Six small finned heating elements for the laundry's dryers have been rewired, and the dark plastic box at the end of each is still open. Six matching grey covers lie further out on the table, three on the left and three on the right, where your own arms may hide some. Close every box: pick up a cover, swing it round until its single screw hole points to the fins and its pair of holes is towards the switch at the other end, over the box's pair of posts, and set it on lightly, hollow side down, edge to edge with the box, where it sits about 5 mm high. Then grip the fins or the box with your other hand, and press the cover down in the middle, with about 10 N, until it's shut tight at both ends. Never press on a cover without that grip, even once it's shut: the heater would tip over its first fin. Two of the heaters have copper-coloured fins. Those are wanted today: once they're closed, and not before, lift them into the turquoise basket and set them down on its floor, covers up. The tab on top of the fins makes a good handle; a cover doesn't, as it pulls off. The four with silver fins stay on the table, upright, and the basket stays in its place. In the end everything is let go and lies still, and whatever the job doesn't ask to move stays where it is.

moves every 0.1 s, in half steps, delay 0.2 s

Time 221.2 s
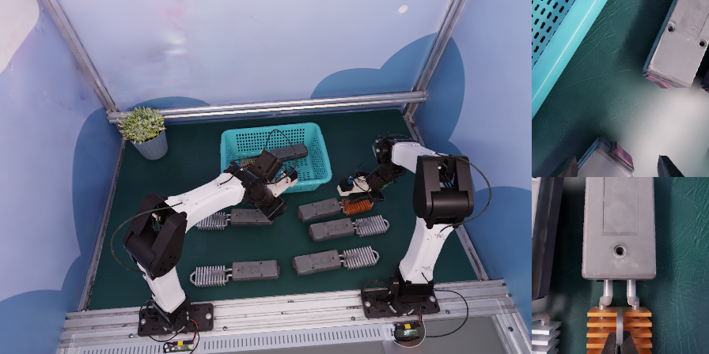C555 R562726378451586487476501597005 L501715370537590521561493421059

R495420482496502502496 L427460487504486496500
R493398486502504504496 L425460487504486496500
R491380487508508504496 L415470481502484498500
R489366487510510505496 L413474480502484498500
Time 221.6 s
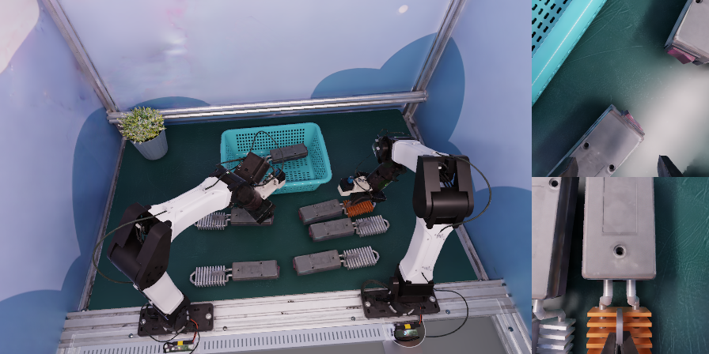C555 R563724376453586483476506597005 L491712367536591523566493425059

R487362483510510507496 L413478478504486498500
R487366481508510506496 L415480481502488498500
R485368481508512506496 L415484481502488498500
R481368485509512509496 L417488481502490498500
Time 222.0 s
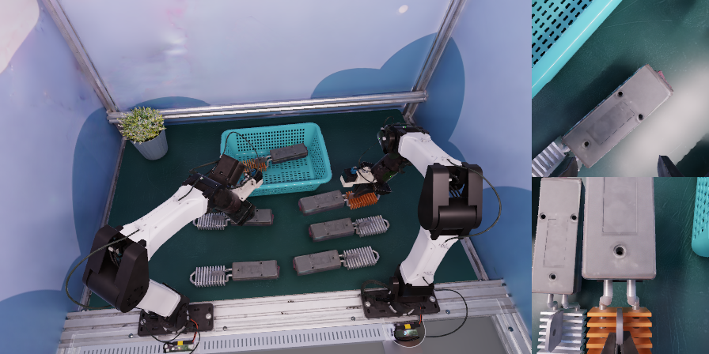C555 R562710375453587488479502598005 L476709364533590528574494433059

R479368487511512509496 L417492479502490498500
R466374500513512509496 L419492479502492498500
R451382511515512509496 L421492481504492496500
R441388520517512511496 L423492481504494496500
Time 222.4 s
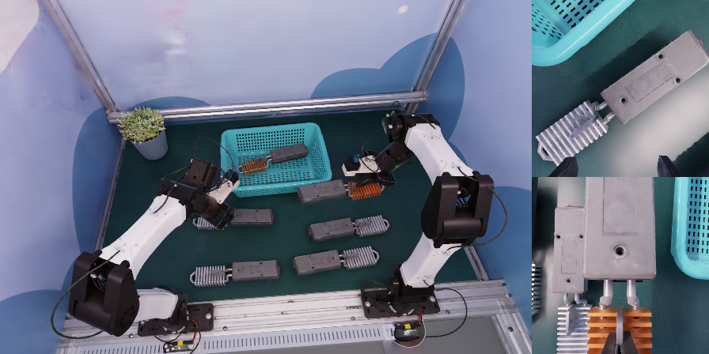C555 R561696375453588493484499599005 L461708362530590532580494441059

R432408532515510511496 L431494484504496498500
R427428541513510511496 L439492488504498500500
R421446551511510511496 L444492490506498500500
R443462542509510509496 L466494494
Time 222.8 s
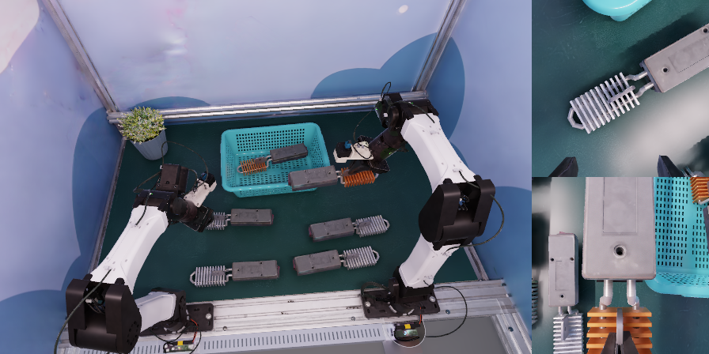C555 R552684379452588499487494599005 L447707360527589537585495448059

R443466548511508509496 L486494495504504498500
R438464556513508509496 L504494498502508498500
R430462566515506509496 L504496498502506498500
R419468569515504509496 L504496500
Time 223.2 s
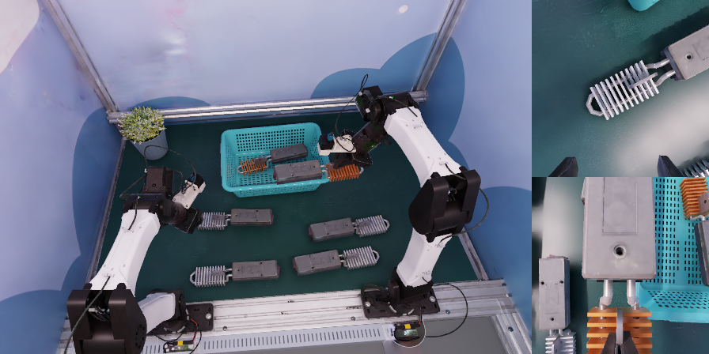C555 R543684382452588497488496599005 L441707359525589538587497451059

R419470569515504509496 L504496500
R421470569515506509496 L504496500
R425474569515506511496 L502496500
R432476564517506511496
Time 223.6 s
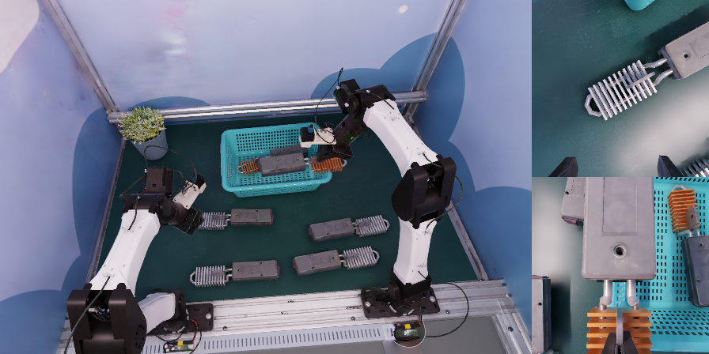C555 R531686391453588496489498599005 L441706359526589538586497449059

R440476558517504511496
R449472553517504511496
R463460542519502511496
R472462534517502511496
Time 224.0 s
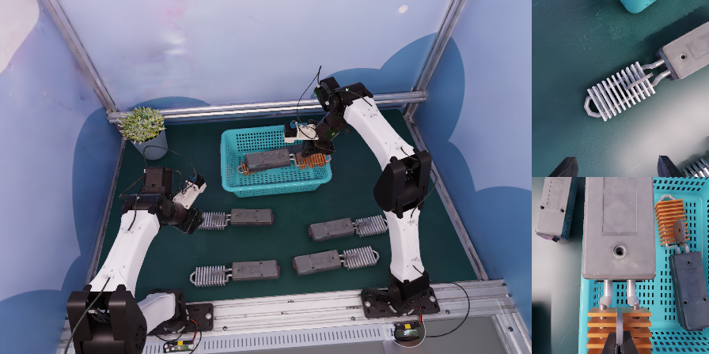C555 R522689398453588496490499599005 L442706359527588539585497448059

R476462529517502511496
R476466531517502511496
R474468530517502511496
R474464534519500513496
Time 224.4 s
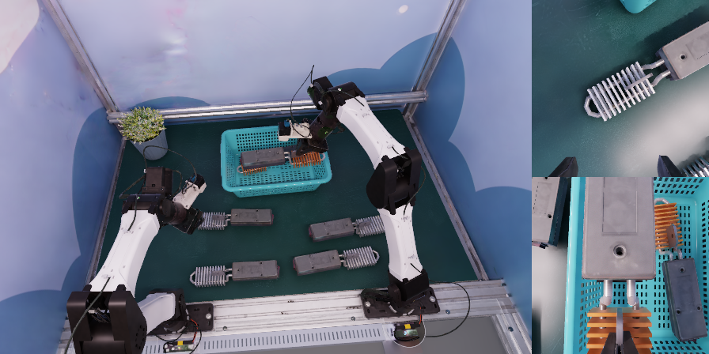C555 R518692401453588496491499600005 L442706359527588539585497448059

R474462536521500513496
R474458536523500513496
R474458534521500513496
R476454533521500513496
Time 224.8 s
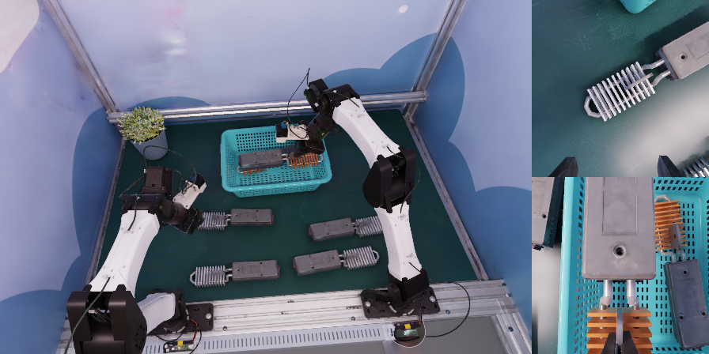C555 R517695402454589495491501600005 L442706359527588539585497448059

R478452529521500513496
R484450525521500513496
R485448523521500513496
R485448523521500513496
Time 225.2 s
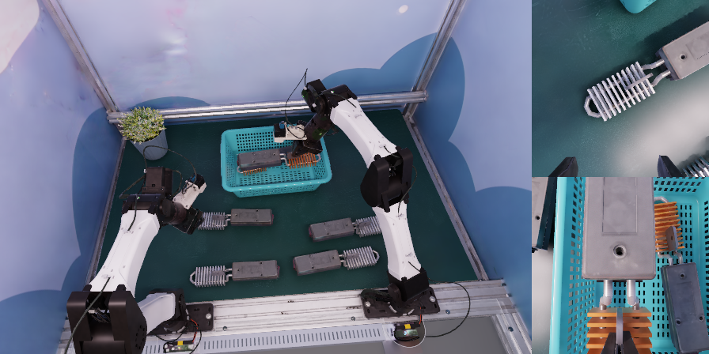C555 R516696404454589496491500600005 L442706359527588539585497448059

R487448523519500513496
R487450519517500513496
R489452513515500511496
R492462507511500509496
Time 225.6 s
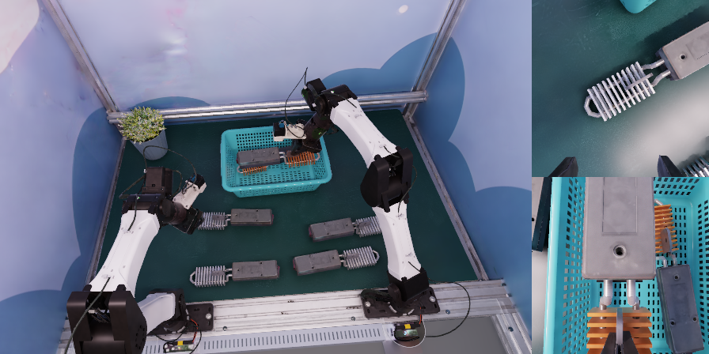C555 R515695405453588498491497600005 L442706359527588539585497448059

R496468502508500506496
R498470498506500506496
R498476498504500506496
R498484498
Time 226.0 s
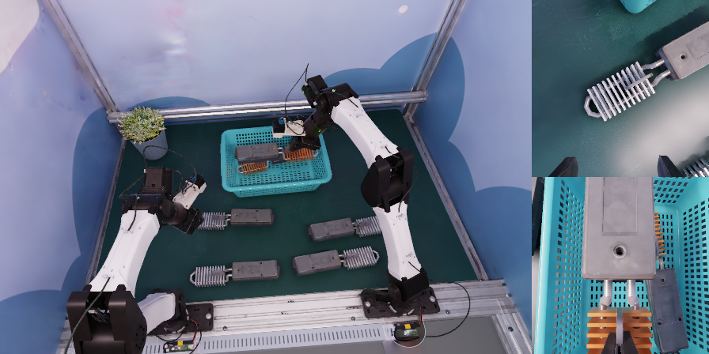C555 R514693407451587502491493599005 L442706359527588539585497448059

hold
R500506500
R500512502
R500512500
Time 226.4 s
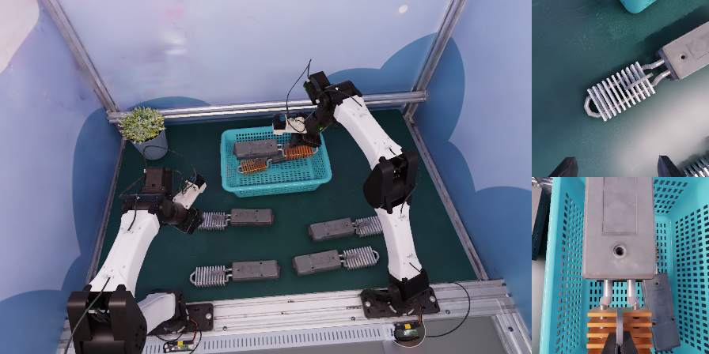C555 R513689407448585504491490599005 L442706359527588539585497448059

R500540504494496498496
R498570506490494499496
R498572504490492499496
R498592504488490497496
R499602510488490497496
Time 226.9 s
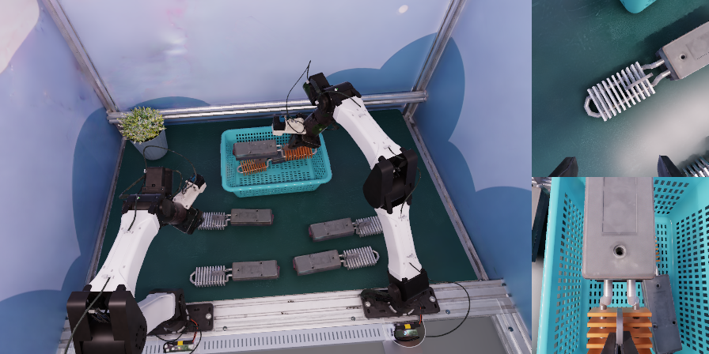C555 R513691407448585503491491599005 L442706359527588539585497448059

R499614512488488497496
R501632512488490495496
R503638508488492493496
R504626506490494495496
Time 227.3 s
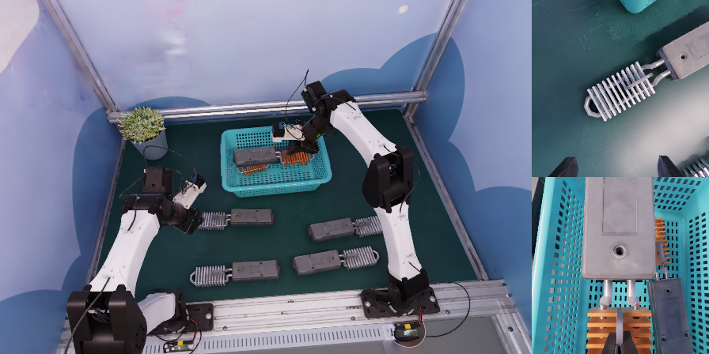C555 R512700407447585499487493599005 L442706359527588539585497448059

R504594506494496498496
R504582502494496498496
R506576498492496496496
R508576493490496495496
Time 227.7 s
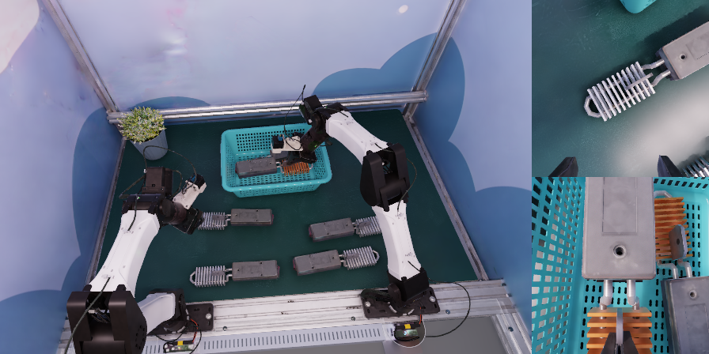C555 R512712408448585496486496599005 L442706359527588539585497448059

R511578489488498493496
R511578485486498493496
R511568487486498493496
R511564489488498493496
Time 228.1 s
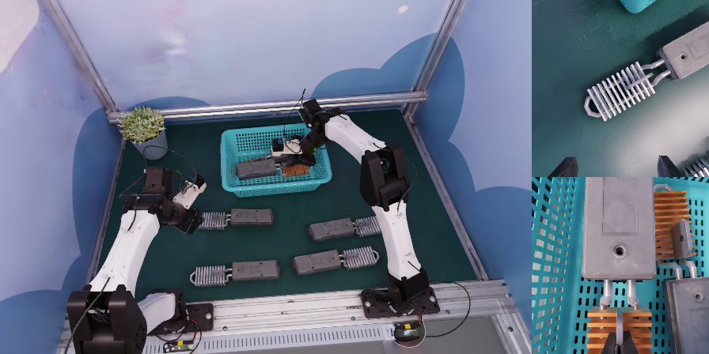C555 R512717408448585497486495599005 L442706359527588539585497448059

R511564489488498493496
R511570485486498493496
R513572483484498493496
R513570483484498493496
